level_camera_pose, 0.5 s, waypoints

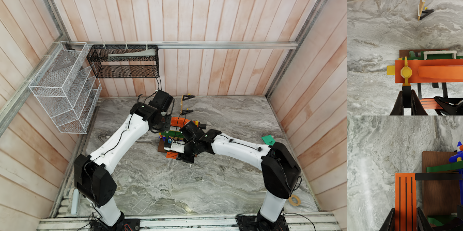R 27 796 403, -48 87 13, 15 -6 99, 29. L -54 670 495, 8 87 49, 99 0 -16, 10. Camera 887, 0 78 63, 100 0 0
R507699351452587513515494599029 L487668374508587549599500484010

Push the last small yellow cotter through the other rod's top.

R506699351451586514516492598023 L486667374508587549599500484021
